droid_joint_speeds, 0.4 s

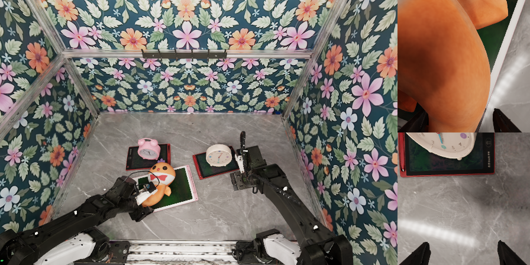R joints 16 63 47 -49 0 1, 243 -238 134, 39 11 -91, 26 -97 0, 72. L joints -30 57 17 -20 12 18, 175 162 36, 32 -42 -85, -80 -60 0, 71. Camera -131 -67 898, 63 1 -78, 1 -100 0

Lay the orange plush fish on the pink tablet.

[0.00, 0.00, 0.00, 0.00, 0.00, 0.00, 0.22, 0.07, -0.31, 0.21, -0.55, 0.04, 0.06, 0.22]
